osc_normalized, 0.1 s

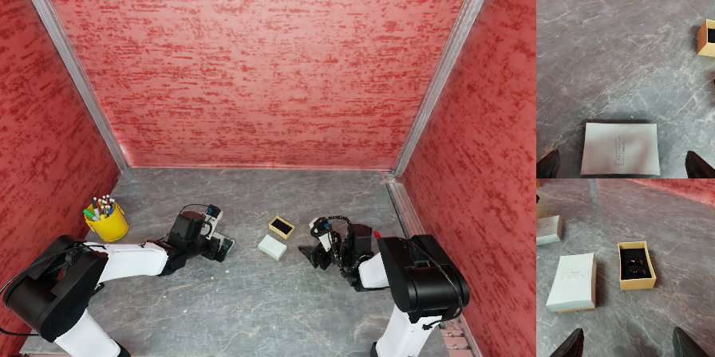R 356 -168 61, 60 69 -41, 75 -66 -1, 63. L 366 123 60, 66 -32 -68, -44 -90 0, 95. Camera -117 -52 815, 71 1 -71, 2 -100 0

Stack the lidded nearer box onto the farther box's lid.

[0.000, 0.000, 0.000, 0.000, 0.000, 0.000, -0.33, 0.003, 0.002, -0.005, 0.000, 0.000, 0.000, -0.99]
